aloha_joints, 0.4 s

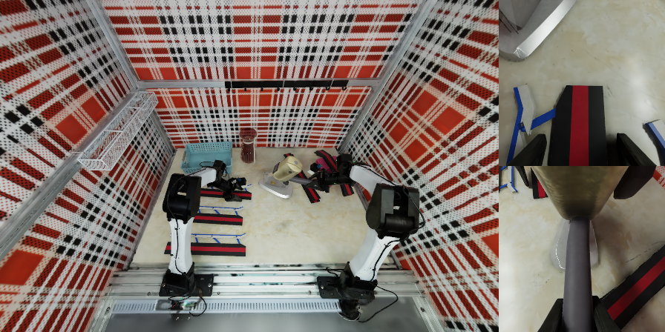R joints -7 114 83 -49 -49 -78, 417 -232 106, 22 73 -64, 96 -29 0, 24. L joints -10 129 87 -42 45 81, 403 116 15, -5 -71 -71, -100 5 1, 66. Camera -43 58 798, 64 1 -77, 1 -100 0
[-0.171, 2.251, 1.511, -0.728, 0.781, 1.416, 0.75, -0.131, 1.988, 1.452, -0.857, -0.863, -1.353, 0.27]

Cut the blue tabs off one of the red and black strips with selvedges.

[-0.171, 2.251, 1.511, -0.728, 0.779, 1.416, 0.75, -0.102, 2.166, 1.758, -1.263, -0.935, -1.682, 0.00]
